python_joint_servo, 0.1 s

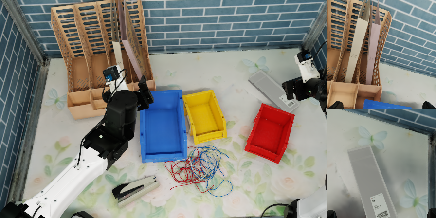R joints -17 92 68 -19 -15 -28, 442 -393 174, 75 5 -66, 22 -96 18, 88. L joints -33 69 53 1 -28 -28, 371 157 294, 97 -7 -25, 2 -94 34, 75. Camera -138 77 979, 52 -1 -85, -4 -100 -1
right.servo_j([-0.302, 1.598, 1.179, -0.323, -0.264, -0.494])
right.gripper.move(0.088)
left.servo_j([-0.574, 1.205, 0.924, 0.010, -0.493, -0.487])
left.gripper.move(0.075)

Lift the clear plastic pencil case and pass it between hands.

right.servo_j([-0.321, 1.916, 1.530, -0.806, -0.270, -0.771])
left.servo_j([-0.666, 1.117, 1.219, -0.642, -0.321, -0.877])
left.gripper.move(0.083)
